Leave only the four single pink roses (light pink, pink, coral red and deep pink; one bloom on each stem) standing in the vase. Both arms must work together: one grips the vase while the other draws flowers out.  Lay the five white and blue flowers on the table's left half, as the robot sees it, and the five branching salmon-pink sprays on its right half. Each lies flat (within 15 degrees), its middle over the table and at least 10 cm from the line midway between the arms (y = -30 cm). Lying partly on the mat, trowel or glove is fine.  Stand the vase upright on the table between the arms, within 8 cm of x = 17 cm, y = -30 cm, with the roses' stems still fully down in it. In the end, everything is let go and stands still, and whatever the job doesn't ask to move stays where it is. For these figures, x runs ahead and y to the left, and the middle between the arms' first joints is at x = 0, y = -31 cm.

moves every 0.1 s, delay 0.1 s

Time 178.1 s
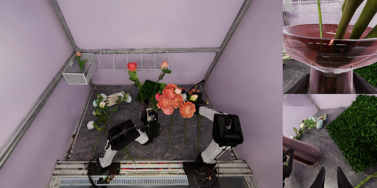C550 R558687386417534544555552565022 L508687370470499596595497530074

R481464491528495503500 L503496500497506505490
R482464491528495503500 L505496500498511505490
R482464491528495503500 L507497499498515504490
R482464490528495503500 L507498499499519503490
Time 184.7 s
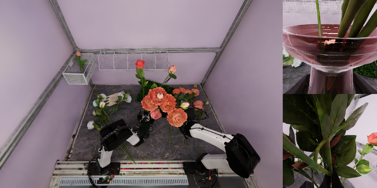C550 R516637351409473532541465584004 L509687370504499600600498496074

R508474489502500504498
R508476489502500504498
R507477490502500504498
R507477490502500504498
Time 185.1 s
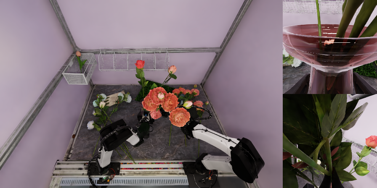C550 R517633349410472533541465584004 L509687370504499600600498496074

R507477490502500505498
R507477490502500505498
R506479491502500505498
R506481493502500504498
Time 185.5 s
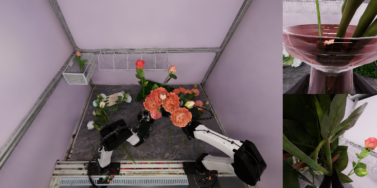C550 R518631348410472533542465584004 L509687370504499600600498496074

R505483493502499504498
R506483493503499504498
R506483493503499504498
R506483493503499504498
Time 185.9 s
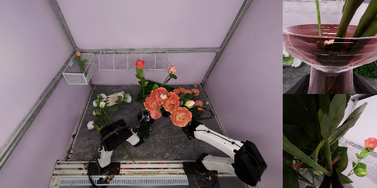C550 R518631348410472533542465584004 L509687370504499600600498496074

R505484493503499504498
R503488495502499503498
R501494497
R501497498
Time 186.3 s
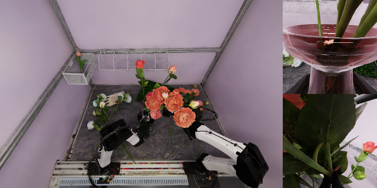C550 R519628347410469532542466584004 L509687370504499600600498496074

R500498499
hold
hold
hold
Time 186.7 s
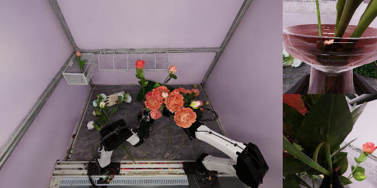C550 R519627346411468531542465584004 L509687370504499600600498496074

hold
hold
hold
R508482491501501502498
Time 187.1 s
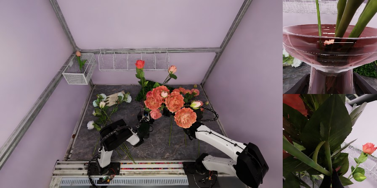C550 R519627346411468531542465584004 L509687370504499600600498496074

R517464482501501504498
R526449474501501506498
R530444472500501507498
R531454476497500505498
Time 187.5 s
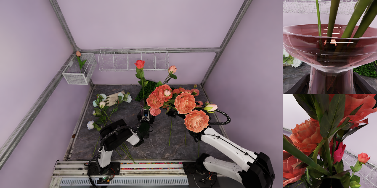C550 R526609336414457527545462581004 L509687370504499600600498496074

R530467482493501503498
R529474485490500501498
R527474483489499501498
R522469483489498499498
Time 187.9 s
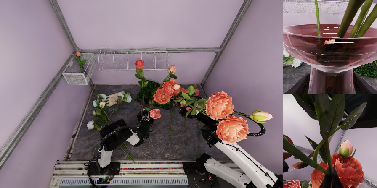C550 R538593328418449527549462579004 L509687370504499600600498496074

R517466484489498497498
R507483494489498495498
R498506507487498494498
R490526518485498493498
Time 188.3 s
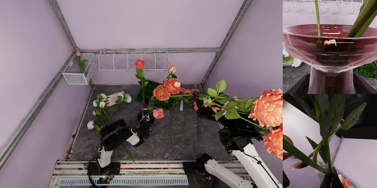C550 R547575316420445524550461577004 L509687370504499600600498496074

R489528520486499493498
R490524518488499495498
R491522516489499495498
R493519515491500496498
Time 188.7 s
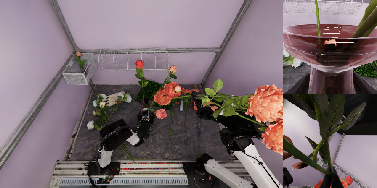C550 R546578318418449527548465580004 L509687370504499600600498496074

R494515512493500497498
R497509507496500498498
R499503503
hold
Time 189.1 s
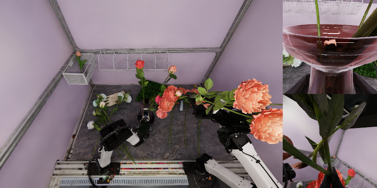C550 R544583322417454530547469583004 L509687370504499600600498496074

R501497497
R501497497
R501497497
R501497497
R501497497
R501497498
R501497498
R501497498
R509492506495505500498
R516487514488510499498
R521490523483514498498
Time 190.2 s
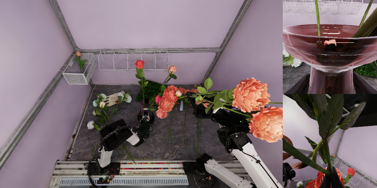C550 R546581323417455534549471582003 L509687370504499600600498496074

R521500531478516498498
R519520542474517496498
R517532549471518495498
R518539550472518495498
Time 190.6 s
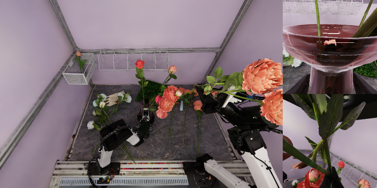C550 R553579331424464554562483576003 L509687370504499600600498496074

R519539545474518495498
R516530532481514496498
R517527527484513496498
R519528526485514496498
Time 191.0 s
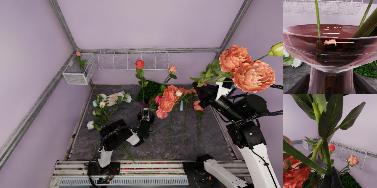C550 R558590342432481571573497569003 L509687370504499600600498496074

R518524523487513496498
R519526524487513495498
R520528525487514494498
R519526523488513494498
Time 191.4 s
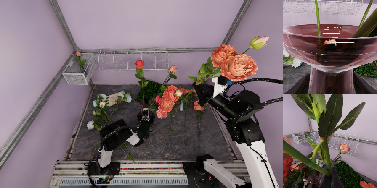C550 R563598350442495581581504558003 L509687370504499600600498496074

R520528522488512494498
R522529522488513493498
R521526519489512493498
R520528519488511493498
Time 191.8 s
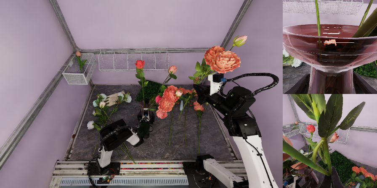C550 R569609358452510587588507547003 L509687370504499600600498496074

R522529519488512493498
R521527517489511493498
R520530516488511492498
R521531516488511492498
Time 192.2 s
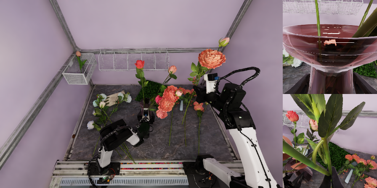C550 R575620365464527589593509535003 L509687370504499600600498496074

R520526513489510492498
R521529514488510492498
R521531514487510492498
R519528513489509492498
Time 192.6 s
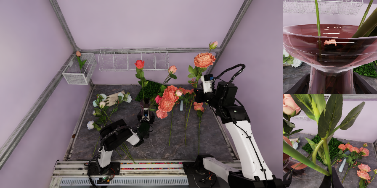C550 R581632370475542587597507524003 L509687370504499600600498496074

R518529512488509492498
R518531512487509492498
R517527511488508492498
R517531510487508492498
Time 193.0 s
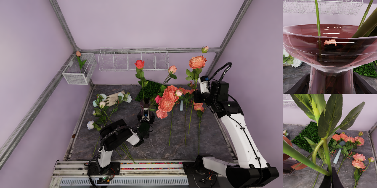C550 R585643374485557581599504515003 L509687370504499600600498496074

R516532510486508491498
R514527508488507492498
R512530508486507492498
R511532507485507491498
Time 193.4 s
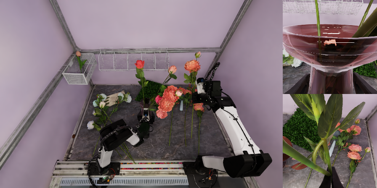C550 R590655376496569572600498507003 L509687370504499600600498496074

R509526506487506492498
R506531505486506491498
R504534504485507491498
R503528504487506492498
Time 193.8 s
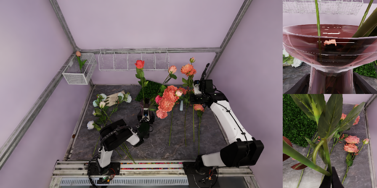C550 R592666379506580560600491502003 L509687370504499600600498496074

R502532503486506491498
R501533501485506489498
R499527501487505490498
R497531499486505489498
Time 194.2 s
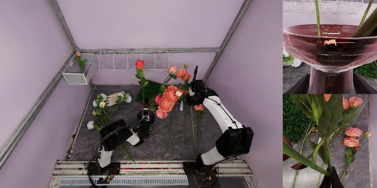C550 R592678380516587546598483499003 L509687370504499600600498496074

R497534497485505488498
R497528497487504489498
R495531495486504487498
R495532493485504485498
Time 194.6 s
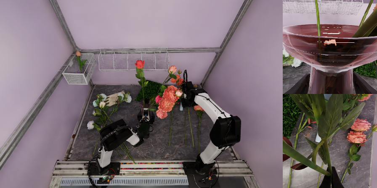C550 R590689380526591532596473499003 L509687370504499600600498496074

R495527493487503486498
R494531490487502485498
R494532487487502483498
R494527489488502484498
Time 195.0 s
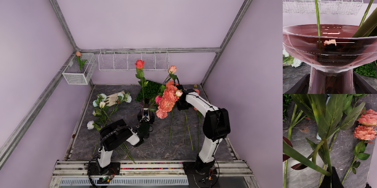C550 R586700378537591520592462502003 L509687370504499600600498496074

R492529488488501483498
R494529487489501483498
R496527486490500484498
R498525487492500486498
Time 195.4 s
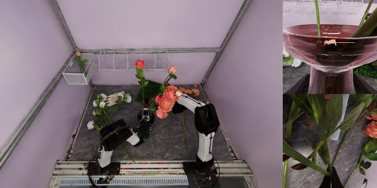C550 R581711376548587512587451506003 L509687370504499600600498496074

R503513490494500490498
R505504493496500492498
R506499494497500494498
R506499494497499494498
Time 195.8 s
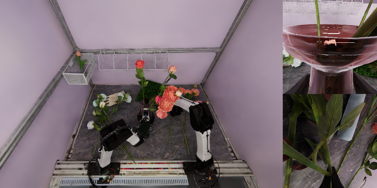C550 R581714375552585510585447506003 L509687370504499600600498496074

R505499493496499494521
R505499493496499494521
R504500493496499495515
R503501495497499497500
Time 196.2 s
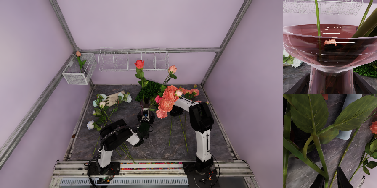C550 R582714375554583509583445507022 L509687370504499600600498496074

R501500497
hold
R486480497
R472460496
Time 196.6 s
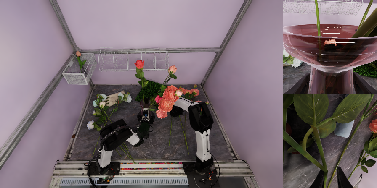C550 R582713374556582507582443509022 L509687370504499600600498496074

R474463497
R486478494
R503497489495503499500
R507501491496503499500
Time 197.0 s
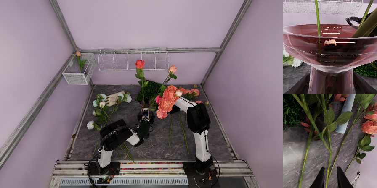C550 R573704374556582511582443510022 L509687370504499600600498496074

R505502495497503500500
R504502498
R503502499
hold
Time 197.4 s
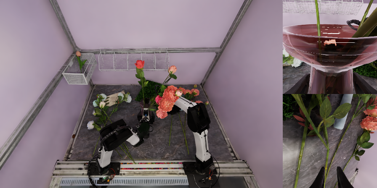C550 R575704373557582508581442509022 L509687370504499600600498496074

R498501500
R497501500
R498500500
hold
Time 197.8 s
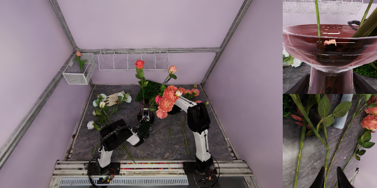C550 R575704373557582507582443509022 L509687370504499600600498496074

hold
hold
R494493501503494505500 L500501500500500500514
R490486500505489509500 L500501500500500500514
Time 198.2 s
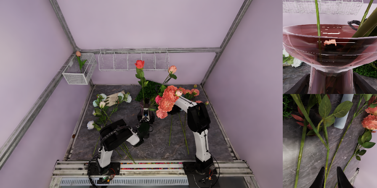C550 R575704373556582507582443509022 L509687370504499600600498496074

R487480499507484513500 L500501500500500500512
R485473500510481516500 L499483501505499491500
R481470502512479517500 L500469507507499486500
R477472502512477517500 L501470513507498487500
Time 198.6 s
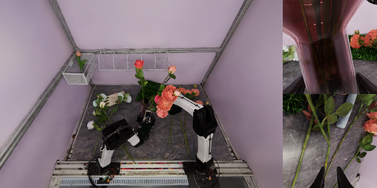C550 R573699371544588518587453518022 L509697370505508600599513494086

R474473502511476516500 L502471512507499488500
R472473501511476515500 L503470510507499487500
R470471501512476515500 L502471507508499487500
R469470499512476516500 L501471506508499487500
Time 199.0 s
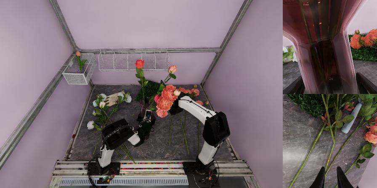C550 R568692370528591530587462531022 L509697371505509599599514494086

R468468498512476516500 L501471506508499487460
R467466497512476516500 L501471506508499487460
R466465496513476516500 L501471506508499487460
R465465495513476517500 L501472505508499487460
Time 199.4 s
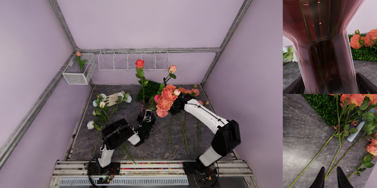C550 R560683367506590543583472548022 L509697371505509599599514494086

R465464494513476517500 L501472504508499487460
R464463494514476517500 L501473503508499488490
R463462493514476517500 L503466502507502488490
R463461492514476518500 L505460501507505488490
